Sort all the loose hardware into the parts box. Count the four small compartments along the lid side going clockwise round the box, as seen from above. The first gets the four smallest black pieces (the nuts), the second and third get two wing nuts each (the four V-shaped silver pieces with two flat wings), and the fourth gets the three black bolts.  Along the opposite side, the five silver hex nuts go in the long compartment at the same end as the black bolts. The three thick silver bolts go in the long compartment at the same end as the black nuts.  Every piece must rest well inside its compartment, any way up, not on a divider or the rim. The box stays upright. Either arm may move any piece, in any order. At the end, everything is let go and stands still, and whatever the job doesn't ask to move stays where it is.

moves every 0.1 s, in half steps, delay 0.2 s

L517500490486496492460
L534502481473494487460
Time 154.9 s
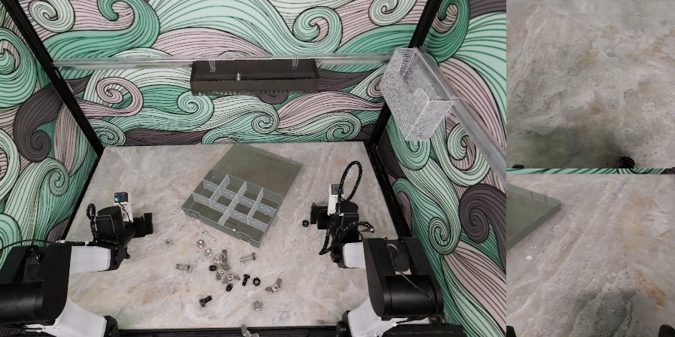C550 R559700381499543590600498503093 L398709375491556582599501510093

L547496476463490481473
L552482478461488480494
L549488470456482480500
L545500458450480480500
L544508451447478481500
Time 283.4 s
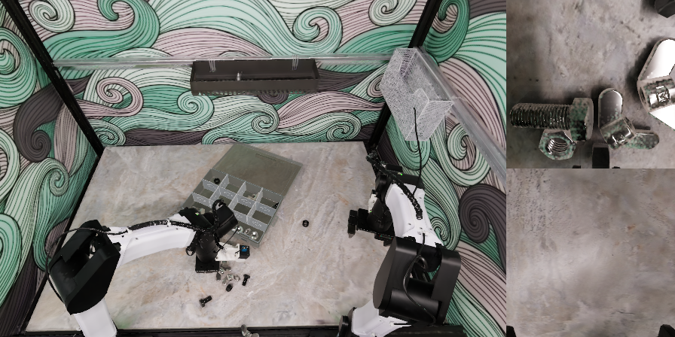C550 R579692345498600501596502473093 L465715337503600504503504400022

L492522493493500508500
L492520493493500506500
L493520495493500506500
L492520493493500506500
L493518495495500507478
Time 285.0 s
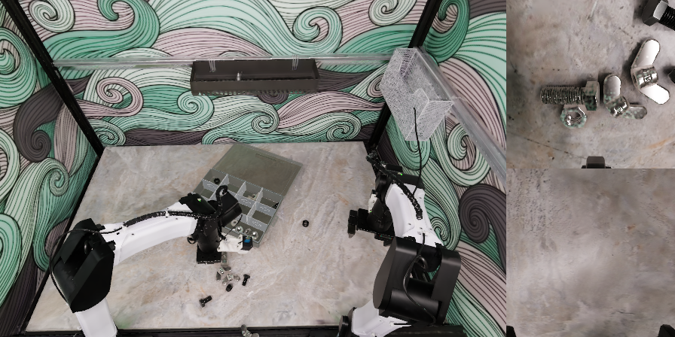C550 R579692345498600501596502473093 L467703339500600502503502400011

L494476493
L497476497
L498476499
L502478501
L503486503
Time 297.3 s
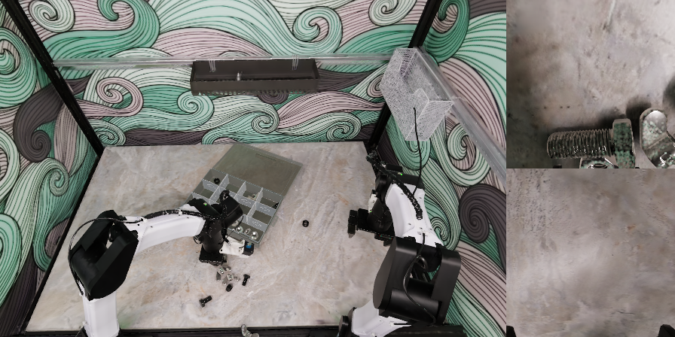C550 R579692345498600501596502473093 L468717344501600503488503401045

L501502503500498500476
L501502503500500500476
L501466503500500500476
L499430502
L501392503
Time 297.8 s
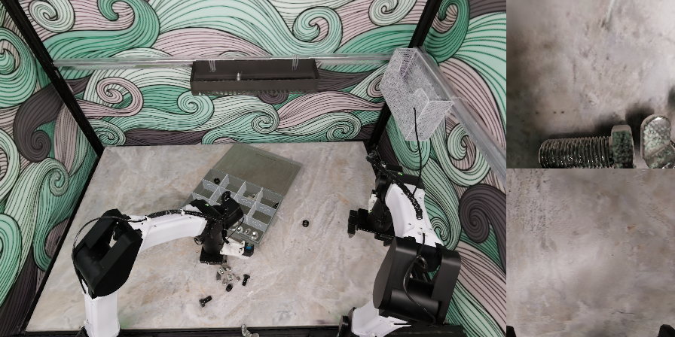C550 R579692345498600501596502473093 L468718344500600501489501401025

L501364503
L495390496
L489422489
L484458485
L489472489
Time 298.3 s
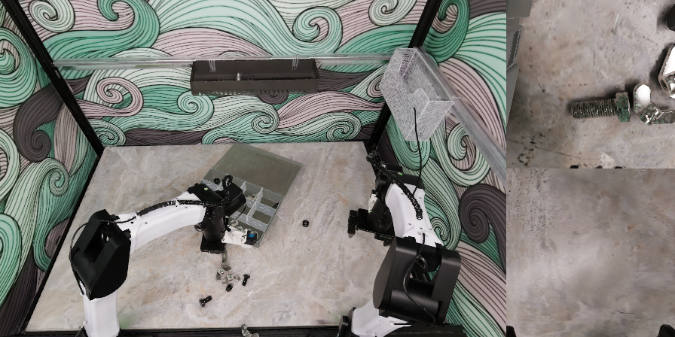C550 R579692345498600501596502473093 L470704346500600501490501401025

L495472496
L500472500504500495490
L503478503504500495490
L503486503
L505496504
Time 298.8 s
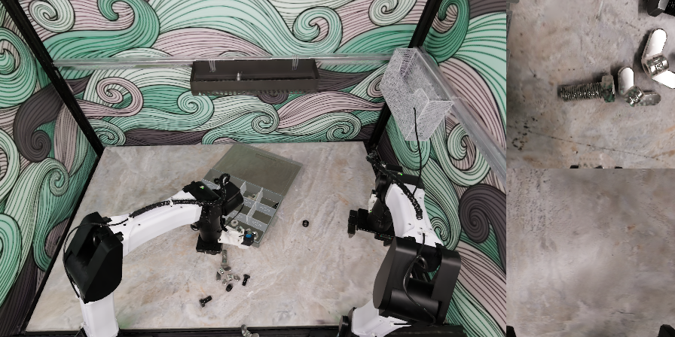C550 R579692345498600501596502473093 L468701344498600500490500401025

L503500503
L503500503
L503500503
L503500503
hold
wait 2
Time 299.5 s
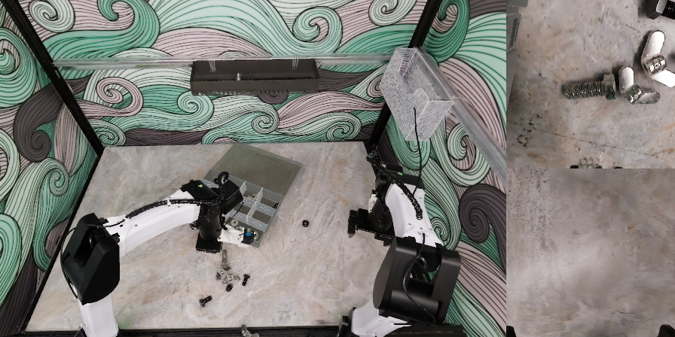C550 R579692345498600501596502473093 L468699344500600501490501401025

hold
L511500515503484499490
L523496529503468497490
L532496539504454495490
L531506541499446497490
L526516537496442500490
L524516536494442500490
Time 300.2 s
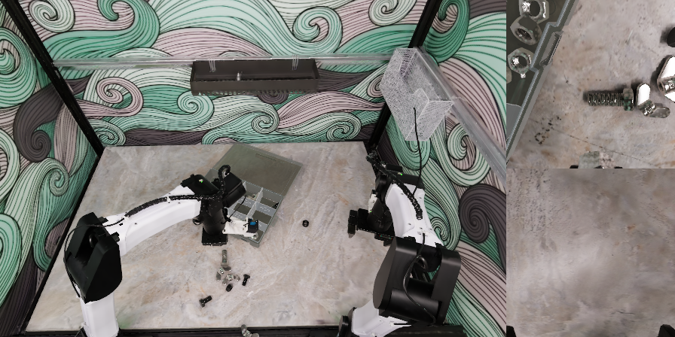C550 R579692345498600501596502473093 L473695349504600506503505400025

L524514538494440498490
L523512539494438498490
L522512541494438498490
L522514541494438498490
L523518539494438498490
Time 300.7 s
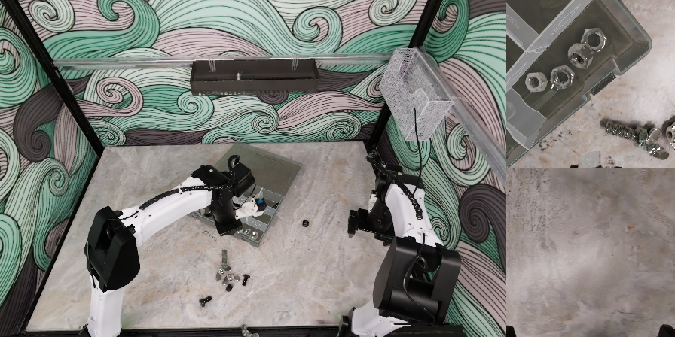C550 R579692345498600501596502473093 L479694356507599508536505407025

L522520541493438497490
L522526541493438497490
L520532542493438497490
L510552530491450501490
L501568518489460506490
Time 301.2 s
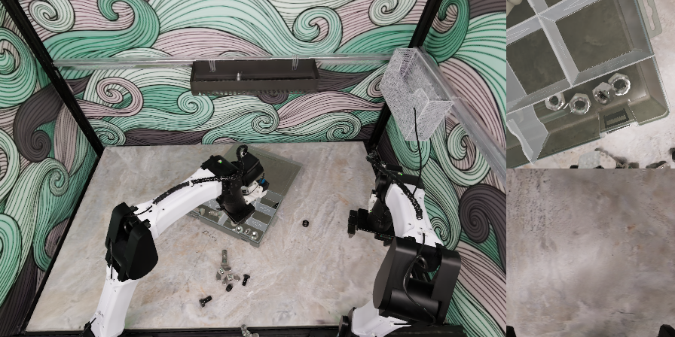C550 R579692345498600501596502473093 L486693364510599511566502425025

L493580508487474510490
L493582506487484512490
L491576505489490511490
L491568505491492511490
L491558507492494510490
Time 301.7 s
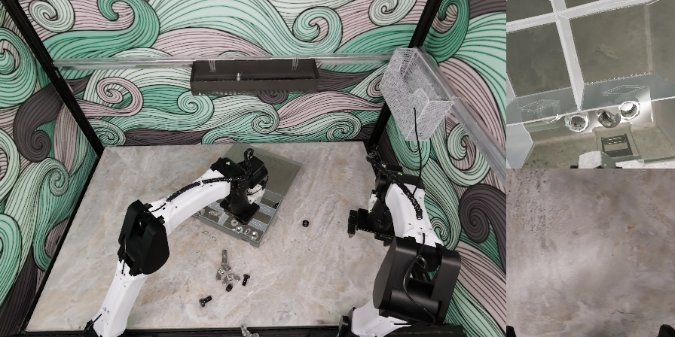C550 R579692345498600501596502473093 L487701365506600506579499438025

L491552507494496509490
L491548505494496509490
L491544505495496507490
L491546505494496509490
L491550505494496509490
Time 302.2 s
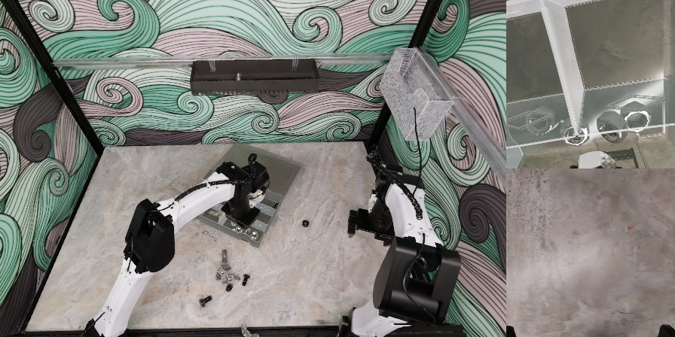C550 R579692345498600501596502473093 L486707364502600503579500439025

L491546505494498509490
L491538507497498507490
L493528508
L494524509
L494524509
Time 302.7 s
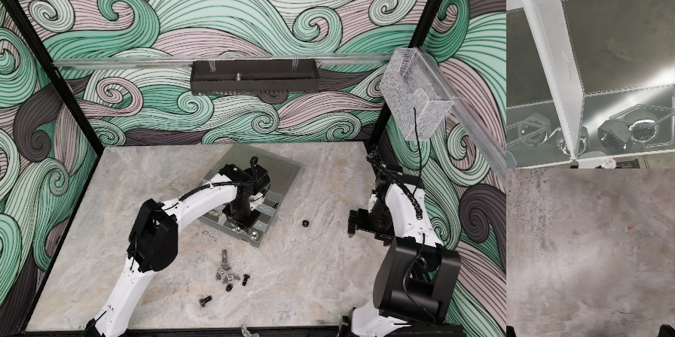C550 R579692345498600501596502473093 L486710364501600501580500439025

L493526508
L491526505
L494518504498498504514
L495508502499498502506
L496502500500498500505
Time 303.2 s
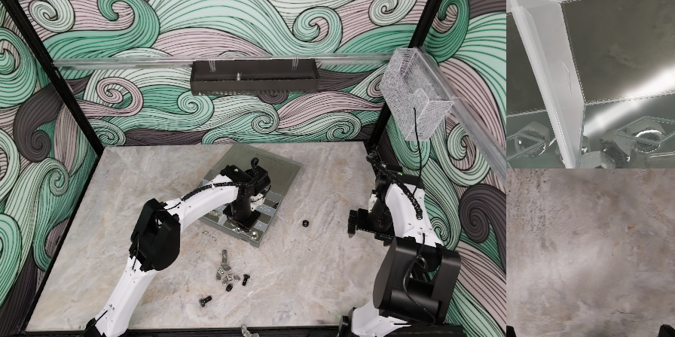C550 R579692345498600501596502473093 L486713365500600500580500440025

hold
hold
L497500497
L495500496
L495500496
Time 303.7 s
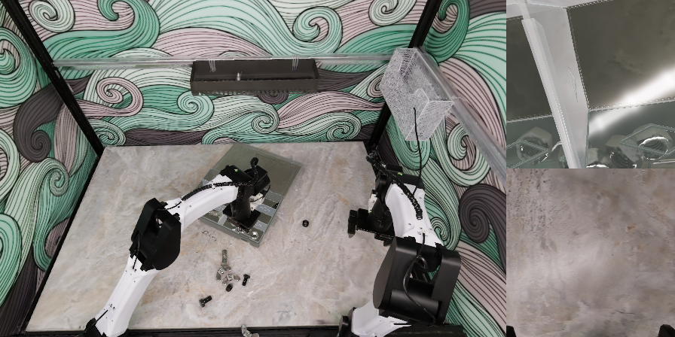C550 R579692345498600501596502473093 L486713366500600501580500440031

L497500497
hold
L500496500
L500496500
L500496500
L500496500
L500496500
R482502491499492502460 L501466503506500496500
R463504479501484503460 L505436504513500490500
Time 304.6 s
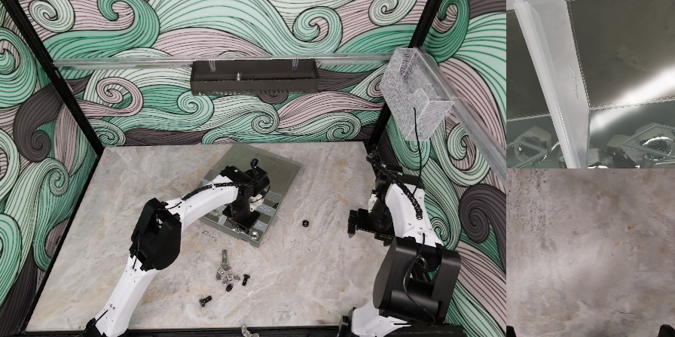C550 R579692345498600501596502473093 L486714365500600500580500441031

R456506471501482503469 L506418507516500487500
R443506464501476503488 L498396506514496486500
R439506464502472505494 L489388506511490489500
R447508470500476504500 L486412503507488494500
R442510468501474507500 L462434498502486496500
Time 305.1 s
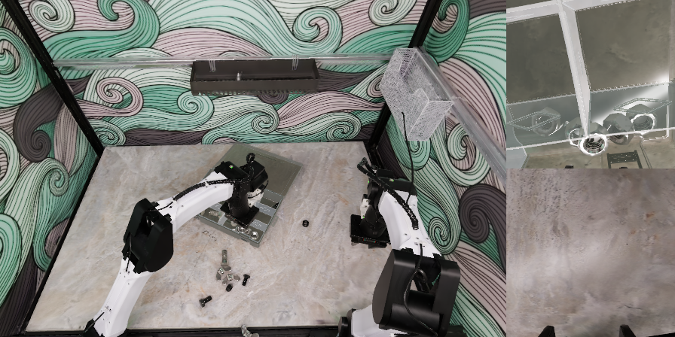C550 R573693341498600501598502481042 L486705365504600504581500441031

R435510463501472507500 L441450487501484498500
R423514456501466509500 L420462478498482499500
R419512454501466509500 L417470481499480497500
R421512455501466509500 L424476486502482496500
R422514453501468509500 L431482489504482495500
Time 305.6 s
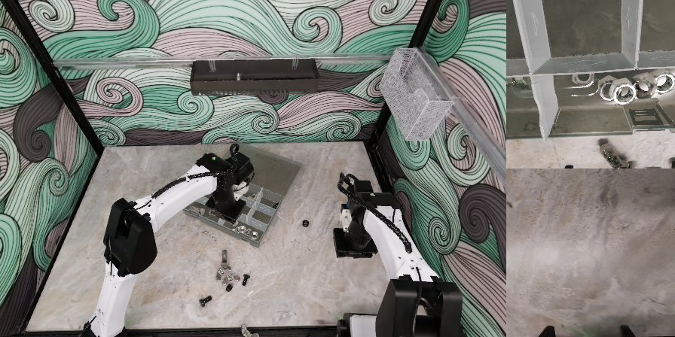C550 R560695334496600502600504500042 L474696363502600503587500450031

R423514451501472509500 L434486488504482495500
R423514451501474509500 L433486490504482495500
R422514453501474509500 L432486492504482495500
R422514453501476509500 L430486491504482495500
R424514454499476508500 L431488489502484494500
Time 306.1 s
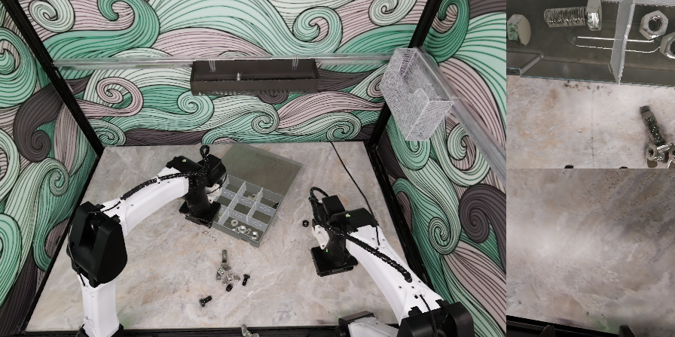C550 R545697324493600502596506526042 L457695358501600501593500462031

R424514454501478509500 L430488487502484496500
R423514456501478509500 L430490487502484496500
R423516456501478509500 L430492487502486496500
R423514456501478509500 L429492484501488498500
R423516456501480509500 L428492486501488498500
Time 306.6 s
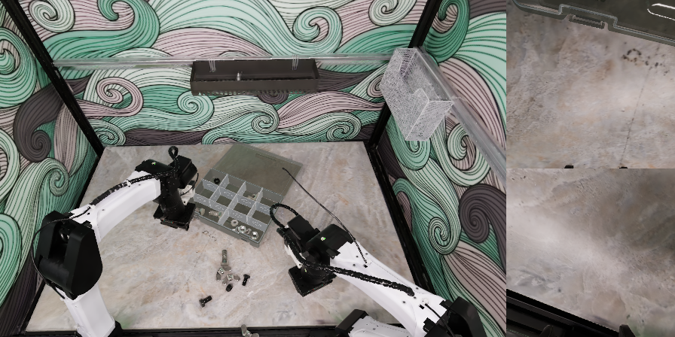C550 R529699315490600501588508547042 L440694355500600500597500477031

R423518456501480507500 L429492484503488499500
R422520458501478507500 L429494484501488498500
R422518458501478507500 L427494483501490498500
R421516461503478508500 L426494485500490500500
R418512463505476509500 L426496481500490500500
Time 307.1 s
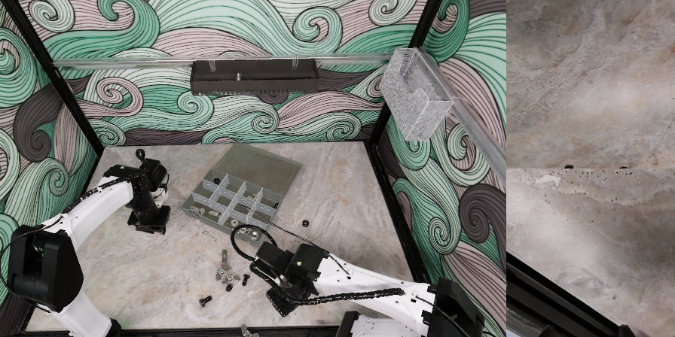C550 R514702305487599500575510565042 L423694351500600499600500491031

R413508465506476511500 L427496479499490502500
R411502470508478512500 L431496479497492501500
R417498477508480512500 L440496482497494501500
R428498481508484512500 L450498484497498501500
R449496492507490509500 L469498485
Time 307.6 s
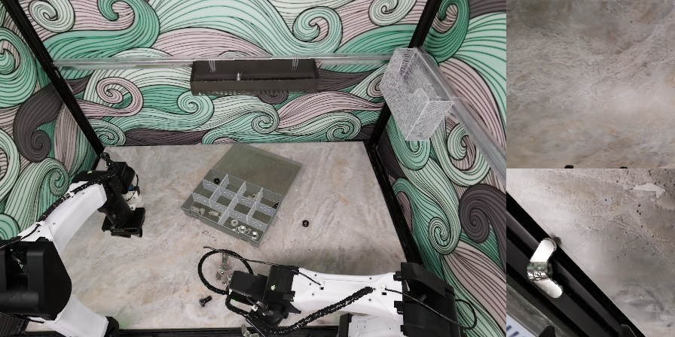C550 R501706295486599498561510578042 L407693348500600499600500504031

R457496494505492509500 L487498488
R459496494506492507500 L499496491499506502500
R458496492506492507500 L501496492
R463498491506492507500 L501496492
R465496495506494507500 L503496493
